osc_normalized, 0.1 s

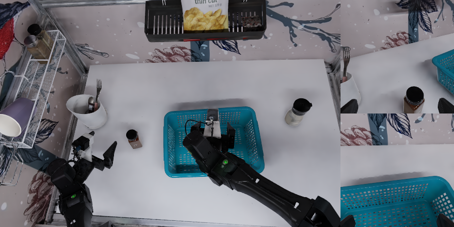R 371 -40 214, 88 -9 -46, -8 -100 5, 86. L 310 336 212, 92 -35 -18, -37 -93 -4, 86. Camera -1 -2 1057, 44 12 -89, 6 -99 -10

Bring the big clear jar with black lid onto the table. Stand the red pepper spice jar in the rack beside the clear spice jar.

[0.009, -0.087, -0.014, 0.000, 0.006, -0.009, -1.00, -0.005, -0.010, -0.028, 0.003, 0.005, -0.027, -1.00]
